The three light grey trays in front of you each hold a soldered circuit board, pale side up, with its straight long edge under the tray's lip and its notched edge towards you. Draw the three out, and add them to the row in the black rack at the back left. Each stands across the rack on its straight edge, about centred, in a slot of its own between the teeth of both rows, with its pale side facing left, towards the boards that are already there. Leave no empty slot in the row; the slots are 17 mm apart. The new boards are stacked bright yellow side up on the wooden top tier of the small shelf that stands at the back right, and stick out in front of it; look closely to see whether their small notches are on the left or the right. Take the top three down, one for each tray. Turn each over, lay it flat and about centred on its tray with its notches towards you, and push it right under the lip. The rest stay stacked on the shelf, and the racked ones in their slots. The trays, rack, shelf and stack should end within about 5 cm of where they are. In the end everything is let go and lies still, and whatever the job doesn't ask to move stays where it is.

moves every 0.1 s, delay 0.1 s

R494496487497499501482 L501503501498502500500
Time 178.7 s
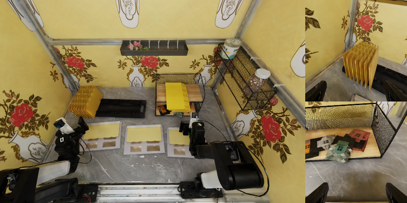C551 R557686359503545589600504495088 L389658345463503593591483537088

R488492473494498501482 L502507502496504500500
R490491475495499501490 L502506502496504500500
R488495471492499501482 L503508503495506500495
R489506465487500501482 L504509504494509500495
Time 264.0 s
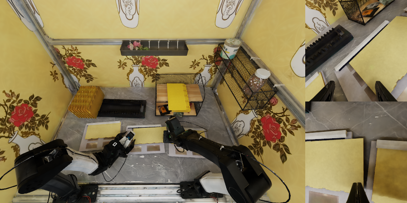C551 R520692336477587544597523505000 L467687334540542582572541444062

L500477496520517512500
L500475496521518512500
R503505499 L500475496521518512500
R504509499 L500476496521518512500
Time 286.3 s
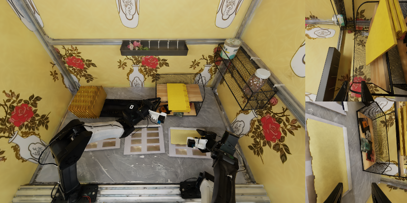C551 R561672332466553577513421560043 L510643368573498568502600500018

L510498497502503502500
L509498497
L509497497
L509496498
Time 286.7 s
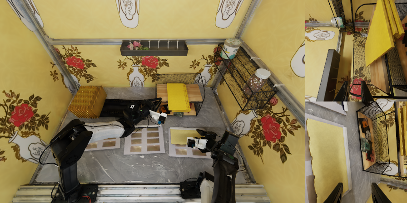C551 R561672332466553577513421560043 L511643368574499567500600501018

L508497498
L505499498
L502501498
hold
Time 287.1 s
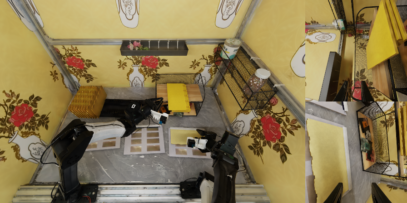C551 R561672332466553577513421560043 L513642368575499566500600503018

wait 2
L503510505
L506520511
L508527515
L508526517501499499500
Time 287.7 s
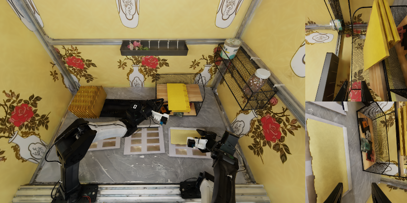C551 R561672332466553577513421560043 L515647369575501566498600501018

L503511512502499497500
L504498510504499496500
L505491508504499495500
L507489507504499495500
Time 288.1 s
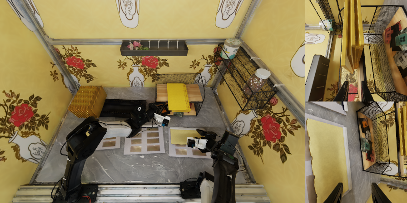C551 R561672332466553577513421560043 L518656372576504565496600499018

L506493506503498496500
L507495504502498497500
L508494502502498498500
L508493502502498498500
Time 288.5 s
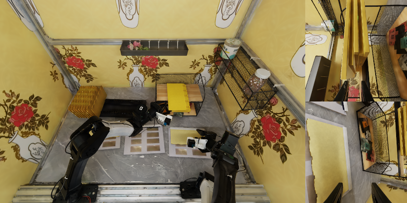C551 R561672332466553577513421560043 L521656373576501565498600501018

L507494503501498498500
L504497504
L501500504
L498502503
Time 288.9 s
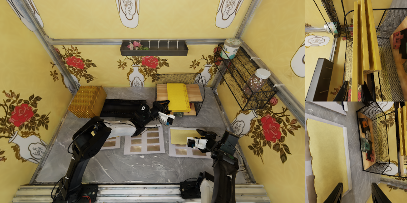C551 R561672332466553577513421560043 L524654373576499565500600503018

L498502503500498500490
L498501503500498500490
L498500503500498500486
L499499502500498499492
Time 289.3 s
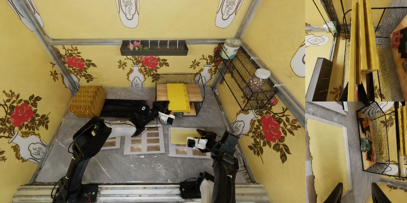C551 R561672332466553577513421560043 L524654373576499565499600502006

L499498501
L499498501
L499495501
L499492501
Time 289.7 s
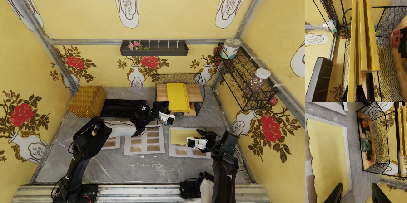C551 R561672332466553577513421560043 L524654374575499566499600502004

L499492501
L499493501
L499493501
L499493501
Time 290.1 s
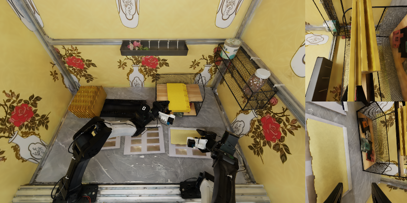C551 R561672332466553577513421560043 L524654374575499566499600502004

L499493501
L499493501
L498493500
L499493500
L499493500
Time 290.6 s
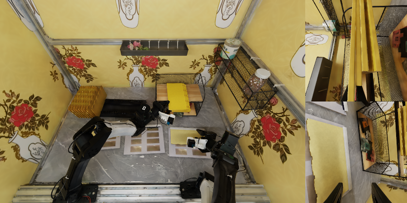C551 R561672332466553577513421560043 L524654374575500567499600502004

L499493500
L499493500
L499493500
L499494500
L499494500
L499494499
L499494499
L499494499
L499495499
L500495499
L500495499
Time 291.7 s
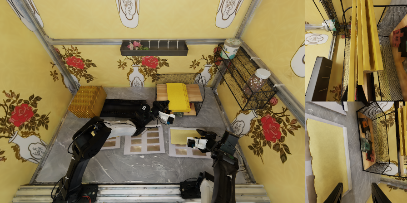C551 R561672332466553577513421560043 L523654374574500567499600501004

L500496499
L500497499
L500498499
hold
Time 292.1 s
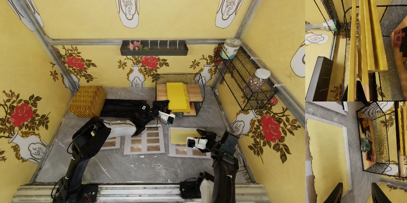C551 R561672332466553577513421560043 L523653374574499567499600502004

hold
L500492497
L498485496
L497483485
L496487476
L497498464
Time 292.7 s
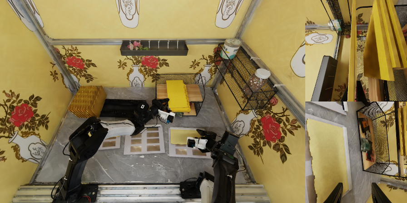C551 R561672332466553577513421560043 L522647372574496567501600504004

L499507457498501503496
L499511456498500503496
R492492495503497500500 L496508457
R484484491506494500500 L493503459
